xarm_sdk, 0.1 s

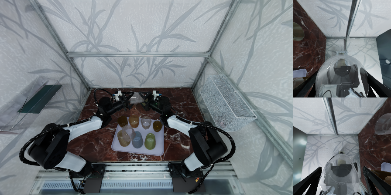R 389 -21 266, 58 81 0, 0 0 -100, 94. L 389 30 270, 60 -80 1, 0 1 100, 83. Camera -48 -59 799, 64 0 -77, 0 -100 0
right.set_servo_cartesian([389.3, -21.3, 266.0, -90.2, 0.0, -35.6])
right.set_gripper_position(842)
left.set_servo_cartesian([388.7, 30.1, 270.0, 89.7, 0.5, 36.8])
left.set_gripper_position(739)

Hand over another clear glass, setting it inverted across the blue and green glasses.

right.set_servo_cartesian([391.9, -16.7, 270.2, -89.9, -0.2, -35.8])
right.set_gripper_position(850)
left.set_servo_cartesian([388.9, 30.4, 270.0, 89.7, 0.5, 36.7])
left.set_gripper_position(620)
